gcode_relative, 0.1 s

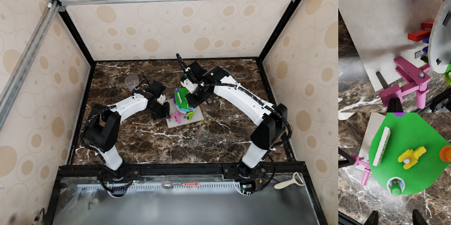R 293 -66 196, 21 15 -97, 59 -81 0, 43. L 276 57 79, 1 -50 -87, 5 -87 50, 0. Camera -150 43 923, 47 1 -88, -2 -100 -2

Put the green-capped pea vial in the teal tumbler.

T1 G91 G1 X0.0 Y0.0 Z0.0 A0.0 B0.0 C0.0 S44.1
T2 G91 G1 X-0.5 Y-0.3 Z0.6
